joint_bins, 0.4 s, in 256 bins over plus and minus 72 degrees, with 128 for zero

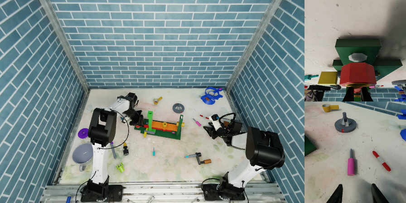R joints -18 99 30 28 -41 -33, 371 -307 51, 74 46 -50, 55 -84 4, 44. L joints -15 126 93 -56 30 -95, 383 113 47, -10 -49 -87, 98 -20 -1, 12. Camera -126 62 903, 64 -1 -77, -1 -100 1

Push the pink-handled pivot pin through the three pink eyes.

128 128 128 128 128 128 119 128 128 128 128 128 128 0
